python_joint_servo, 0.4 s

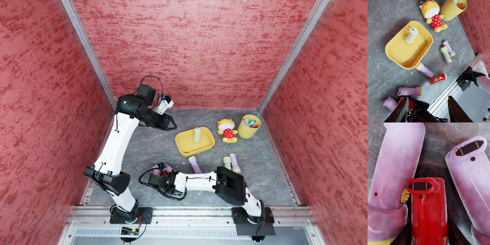R joints 77 126 91 -40 18 50, 156 139 17, 36 15 -92, 43 -91 2, 39. L joints -18 98 123 -88 31 1, 308 109 347, 21 -61 -76, -50 -74 45, 47. Camera -114 61 901, 63 -2 -78, 0 -100 2
right.servo_j([1.343, 2.195, 1.584, -0.706, 0.310, 0.873])
right.gripper.move(0.039)
left.servo_j([-0.307, 1.713, 2.150, -1.530, 0.548, 0.012])
left.gripper.move(0.047)

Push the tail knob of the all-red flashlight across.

right.servo_j([1.295, 2.050, 1.579, -0.732, 0.286, 0.771])
right.gripper.move(0.000)
